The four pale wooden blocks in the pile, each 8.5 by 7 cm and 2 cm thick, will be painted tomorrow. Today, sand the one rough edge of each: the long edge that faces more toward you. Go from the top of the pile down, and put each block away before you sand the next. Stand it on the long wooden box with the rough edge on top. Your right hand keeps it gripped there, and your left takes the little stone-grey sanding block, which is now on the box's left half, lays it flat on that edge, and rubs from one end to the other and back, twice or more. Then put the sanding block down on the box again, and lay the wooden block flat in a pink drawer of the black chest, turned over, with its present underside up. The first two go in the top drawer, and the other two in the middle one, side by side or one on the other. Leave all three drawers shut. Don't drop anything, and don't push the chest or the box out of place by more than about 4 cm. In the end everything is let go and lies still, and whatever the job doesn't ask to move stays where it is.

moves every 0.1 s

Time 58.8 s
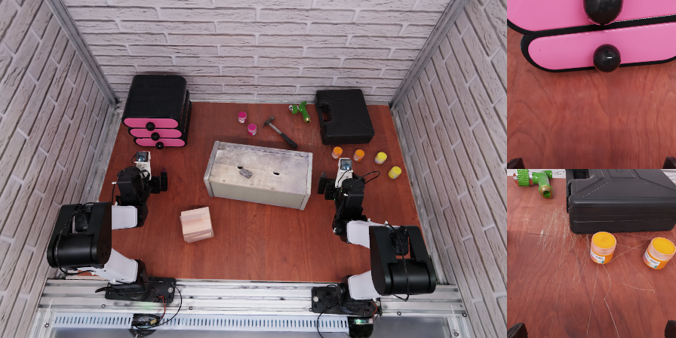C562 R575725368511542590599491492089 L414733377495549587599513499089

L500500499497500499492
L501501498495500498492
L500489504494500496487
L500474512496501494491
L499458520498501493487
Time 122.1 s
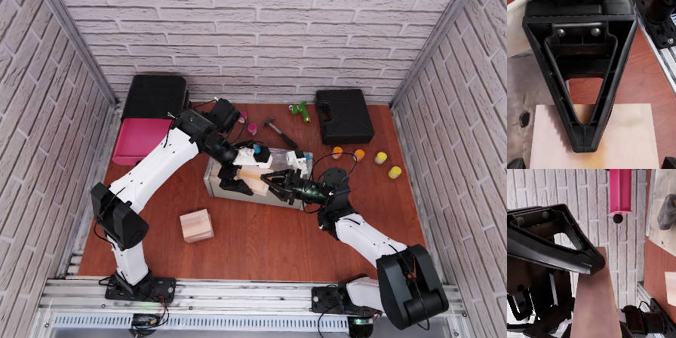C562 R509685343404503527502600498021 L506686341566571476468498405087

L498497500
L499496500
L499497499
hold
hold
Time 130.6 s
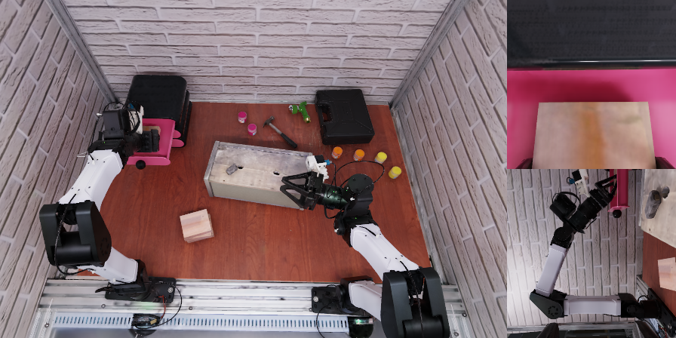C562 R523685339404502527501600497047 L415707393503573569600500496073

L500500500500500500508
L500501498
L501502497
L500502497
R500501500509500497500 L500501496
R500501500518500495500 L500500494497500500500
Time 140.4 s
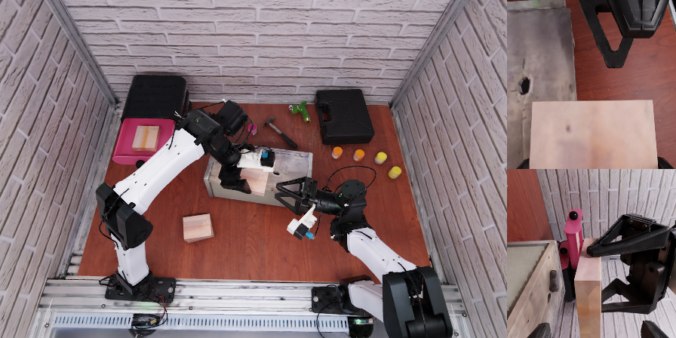C562 R518690333403501525500400503058 L503690343552584485476498403072

R472495516502504500500 L506491496500503495490
R473491517503504501500 L506491496500503495490
R481491514504503501500 L506492497500503496490
R487492511503502501500 L505493498500502497490
R494491509503503501500 L503495499
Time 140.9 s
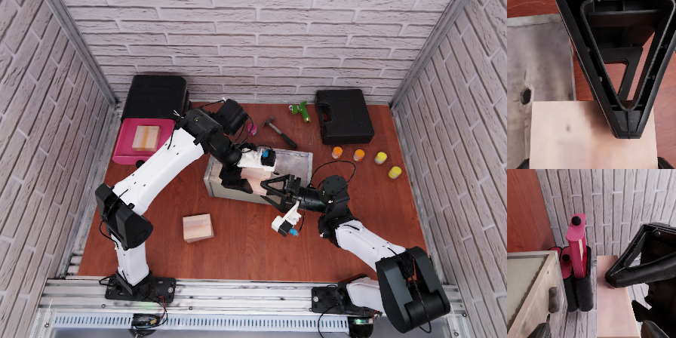C562 R509691336403502525499400504058 L505687342555582484474499404072

R497490508503502501500
R499490508503502501500 L499503500
R499491507503502501500 L499503501
R500492507503502501500 L499503501
R500492507503502501500
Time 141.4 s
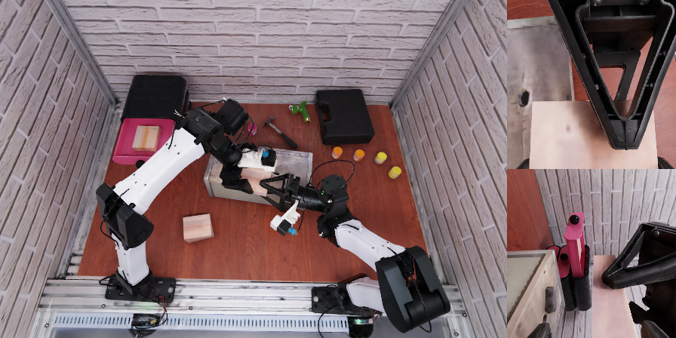C562 R508690336403502525499400504058 L505688342555582483473498404072

R500493506
R500495504
R500498502
hold
hold
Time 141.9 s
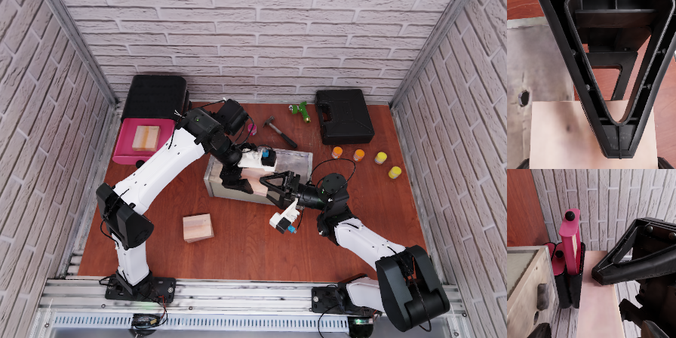C562 R508688337404500527500400501058 L505688342555582483473498404072

hold
R500500500500500500460
R500500500500500500460
R500500500500500500467
R500501500499500500487
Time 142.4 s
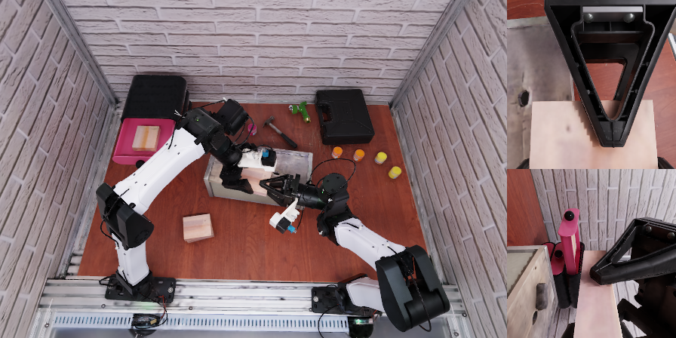C562 R508688338404500527500400501021 L505688342555582483473498404072

R500501500499500500488
R500501500499500500488
L500500500501500500517
L500500500500500500517
L500500500500500500514
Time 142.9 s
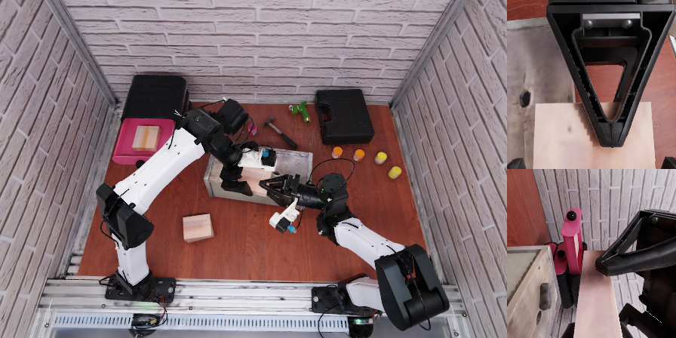C562 R508689338404501527500400502021 L505688342555582483473498404087

R500498499
R501496499
R501496499
R500496499 L495499499
R500496499 L491497499
R500496499 L485492504501498499500
R500496499 L479487509502495497500
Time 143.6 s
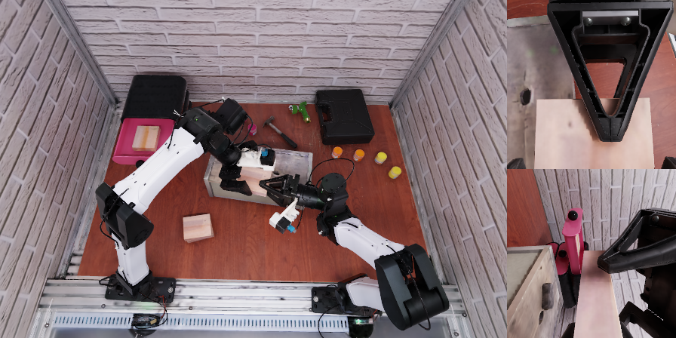C562 R508689338404501527500400504021 L503687343555582484474498403087

R501496504494503503490 L474484515504486492500
R502497509486507505490 L472482518505479488500
R502498515473512510490 L472484519507471484500
R502500520463516514490 L475483523508466481500
R503502522457518518490 L478489526508463479490
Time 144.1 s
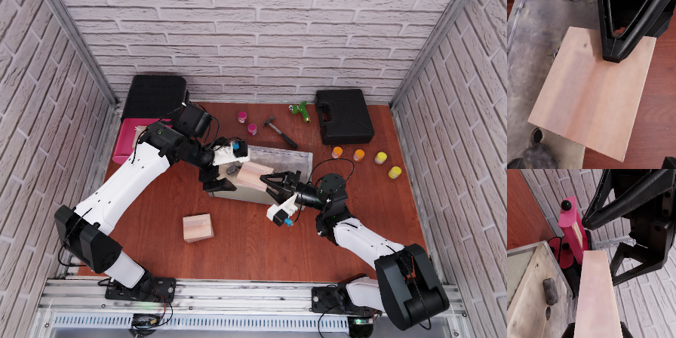C562 R508688342407500537511404527021 L490686347567574504504502400085

R504504524453519520490 L481492531509461479490
R506506524452520523490 L485500534509460479483
R507508524452520525490 L486504536509459480489
R509509523453520528490 L486507534509461482483
R510510522454520530490 L486507532509463483489
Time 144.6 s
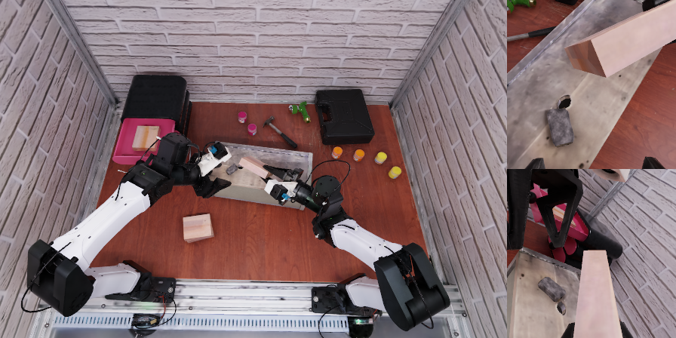C562 R510688350418501558545439565021 L482695351570561536546499411059

R511510521456520531490 L489505524508473488483
R511509520459520533490 L492503516506481492489
R510508517466518530490 L497494513506488495494
R509509513472515527490 L499490511506492497500
R507511508482510519490 L499489510506494498500
